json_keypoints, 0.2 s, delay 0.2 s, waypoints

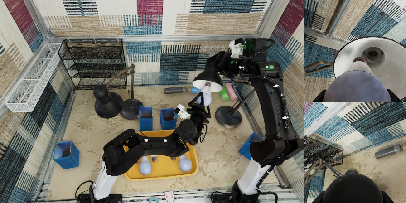R 458 -195 419, 75 46 -47, 5 -75 -66, 59. L 333 -147 324, 88 -37 29, -6 53 85, 64. Camera -163 71 886, 65 0 -76, 1 -100 0
{"right": {"points": [368.1, -250.4, 475.5, 456.3, -165.3, 445.1, 460.1, -224.1, 393.0]}, "left": {"points": [227.3, -102.4, 288.6, 330.5, -124.5, 359.6, 335.5, -169.3, 288.2]}}

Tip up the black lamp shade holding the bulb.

{"right": {"points": [372.1, -249.8, 473.8, 462.1, -172.9, 438.2, 466.2, -218.5, 399.9]}, "left": {"points": [228.2, -94.4, 306.0, 330.2, -117.5, 376.6, 335.7, -160.3, 311.2]}}
